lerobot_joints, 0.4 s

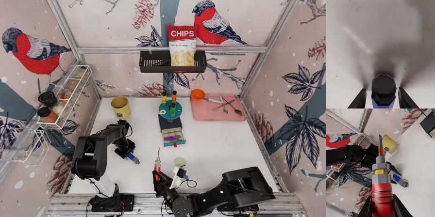R joints 100 102 35 64 66 57, 91 87 170, 83 56 -2, 31 -48 -82, 26. L joints -4 96 53 -52 9 -56, 245 262 16, -11 -13 -98, 79 -61 -1, 43. Camera -131 57 885, 65 0 -76, 0 -100 0
{"right_j1.pos": 100.2, "right_j2.pos": 101.8, "right_j3.pos": 35.2, "right_j4.pos": 64.2, "right_j5.pos": 66.0, "right_j6.pos": 56.9, "right_grip.pos": 31, "left_j1.pos": -4.3, "left_j2.pos": 96.1, "left_j3.pos": 53.2, "left_j4.pos": -52.0, "left_j5.pos": 9.2, "left_j6.pos": -56.2, "left_grip.pos": 52}

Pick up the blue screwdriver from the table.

{"right_j1.pos": 100.2, "right_j2.pos": 101.8, "right_j3.pos": 35.2, "right_j4.pos": 64.2, "right_j5.pos": 66.0, "right_j6.pos": 56.9, "right_grip.pos": 0, "left_j1.pos": -4.3, "left_j2.pos": 94.9, "left_j3.pos": 54.4, "left_j4.pos": -53.9, "left_j5.pos": 9.3, "left_j6.pos": -56.2, "left_grip.pos": 0}
